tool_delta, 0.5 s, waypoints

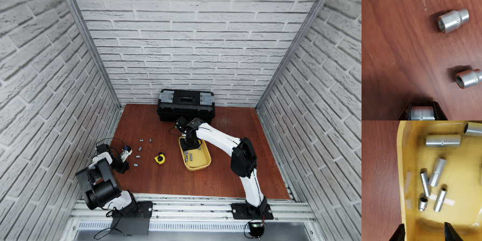R 48 786 418, -10 99 4, 96 8 27, 42. L -328 876 339, 18 96 24, 92 -7 -39, 23. Camera 891, 1 78 63, 100 -1 0

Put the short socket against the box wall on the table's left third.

R500500500500500500499 L510489497506506502493
